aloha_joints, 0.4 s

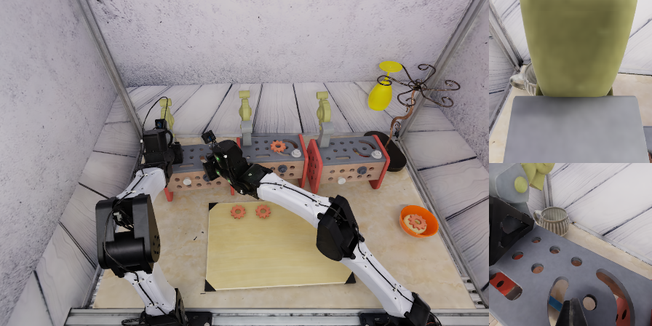R joints 53 149 139 -14 11 5, 467 238 181, 72 57 -39, 62 -78 1, 0. L joints 9 101 68 2 1 0, 515 377 179, 86 10 -49, 12 -99 0, 32. Camera -125 94 848, 65 2 -76, 1 -100 -2
[0.153, 1.768, 1.189, 0.037, 0.013, 0.002, 0.34, 0.927, 2.600, 2.429, -0.247, 0.198, 0.089, 0.00]

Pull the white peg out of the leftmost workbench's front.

[0.154, 1.773, 1.193, 0.022, 0.016, 0.009, 0.15, 0.931, 2.610, 2.433, -0.238, 0.192, 0.095, 0.00]
